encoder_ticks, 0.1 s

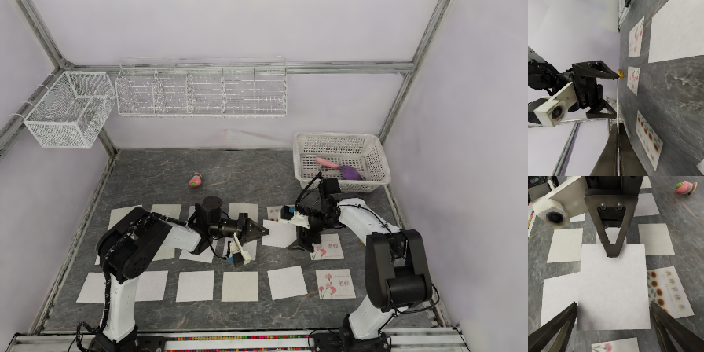R joints 7 96 61 -46 -42 -76, 298 -156 91, 4 68 -73, 100 -7 -1, 91. L joints -34 120 54 49 58 104, 302 -72 94, -6 -99 -15, -1 15 -99, 2. Camera -109 -56 883, 63 -2 -78, -2 -100 1
2122,3136,2739,1519,1575,1183,91,1663,3413,2662,2601,2709,3237,2

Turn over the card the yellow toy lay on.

2076,3131,2772,1429,1575,1107,92,1663,3413,2662,2601,2709,3237,0
